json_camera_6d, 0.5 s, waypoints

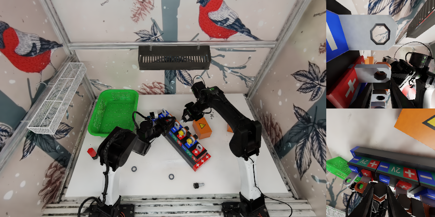R 125 57 914, -47 52 71, 56 80 -22, 24. L 55 66 916, 80 -46 39, 0 -64 -77, 31. Camera 887, 0 -64 -77
{"right": {"position": [0.125, 0.057, 0.914], "rotation": [0.683, -0.293, 0.669, 0.558, 0.800, -0.221], "gripper": 0.024}, "left": {"position": [0.055, 0.066, 0.916], "rotation": [-0.606, -0.613, 0.506, 0.003, -0.639, -0.769], "gripper": 0.031}}

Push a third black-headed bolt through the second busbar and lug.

{"right": {"position": [0.128, 0.055, 0.913], "rotation": [0.696, -0.305, 0.650, 0.557, 0.801, -0.220], "gripper": 0.000}, "left": {"position": [0.055, 0.066, 0.916], "rotation": [-0.606, -0.613, 0.507, 0.003, -0.639, -0.769], "gripper": 0.000}}
